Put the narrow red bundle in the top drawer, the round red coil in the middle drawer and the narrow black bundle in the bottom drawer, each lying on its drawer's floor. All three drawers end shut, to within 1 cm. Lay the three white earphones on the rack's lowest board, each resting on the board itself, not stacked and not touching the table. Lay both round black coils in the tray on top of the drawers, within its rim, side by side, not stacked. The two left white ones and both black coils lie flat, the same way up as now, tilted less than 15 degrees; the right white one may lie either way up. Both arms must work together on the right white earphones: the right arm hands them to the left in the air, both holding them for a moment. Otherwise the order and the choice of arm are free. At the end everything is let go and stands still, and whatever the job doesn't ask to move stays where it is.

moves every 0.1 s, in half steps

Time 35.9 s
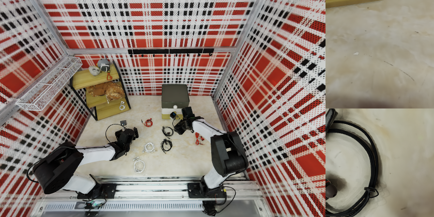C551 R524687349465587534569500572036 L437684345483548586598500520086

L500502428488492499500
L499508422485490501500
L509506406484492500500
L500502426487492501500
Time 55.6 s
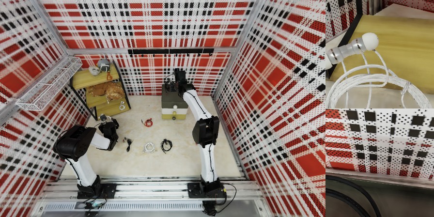C551 R521638414489555583599500513006 L392684363444523580582501557068

hold
hold
R498496498
R498494500
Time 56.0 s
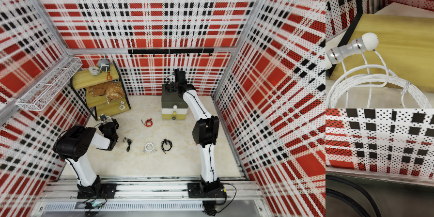C551 R521639414490555583599500513006 L392684363444524580582502557068

R498494500
R498494500
R498494500
R498494500502500500520
R500494500502500500520
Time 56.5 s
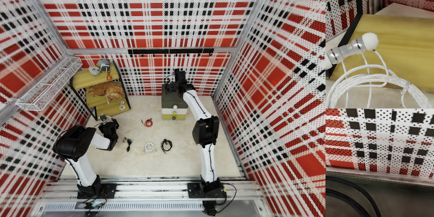C551 R521639414490555583599500513016 L392684363444524580582501557068

R500494500502500500516
R500496498
R498496498
R498496498
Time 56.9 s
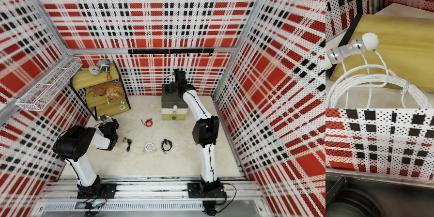C551 R521639414489555583599500513025 L392684363444524580582501557068

hold
hold
R500496498
R500494498
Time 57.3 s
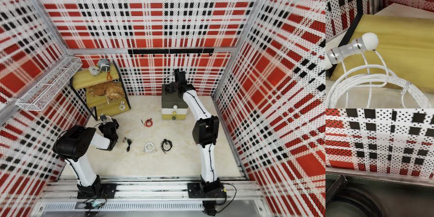C551 R521639414489555583599500513025 L392684363444524580582501557068

R503478488
R503462478
R503440476510500500500
R505428479518502502500
R503442460520492502528
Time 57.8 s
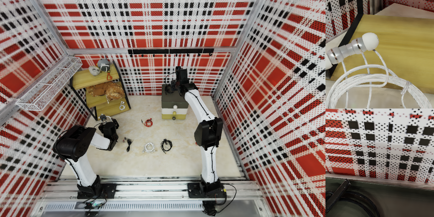C551 R523631410489550586599500512031 L392684363444524579582501557068

R496456444518484502528
R490482428508476500515
R484486427502470498500
R480500424495468497500
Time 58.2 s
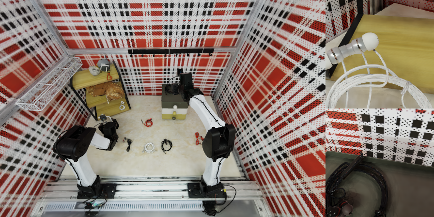C551 R523628397482549586598501520052 L392684363444524579582501557068

R479516421489466495500
R480530418483466492500
R482542414479466491500
R485552413478466489500
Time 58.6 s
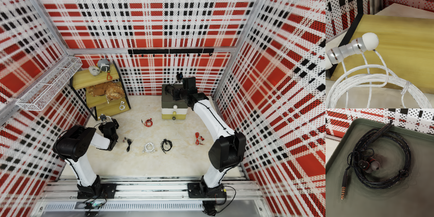C551 R521630385472553580594500533052 L392684363444524579582501557068

R487560413476466488500
R489564413476466488500
R488568417476464488500
R488572417476464488500
